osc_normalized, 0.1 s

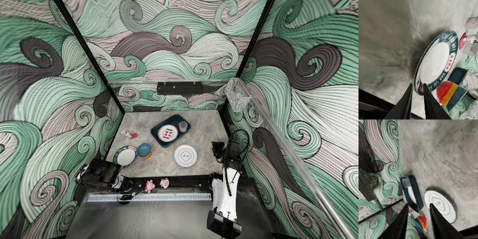R 212 -307 202, 75 19 -63, -62 -15 -77, 41. L 116 416 42, 56 -21 -80, 77 -22 60, 23. Camera -135 -70 894, 65 0 -76, -1 -100 -1

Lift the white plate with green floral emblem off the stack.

[0.000, 0.000, 0.000, 0.000, 0.000, 0.000, 0.11, 0.002, 0.000, 0.001, 0.000, 0.000, 0.000, 0.50]
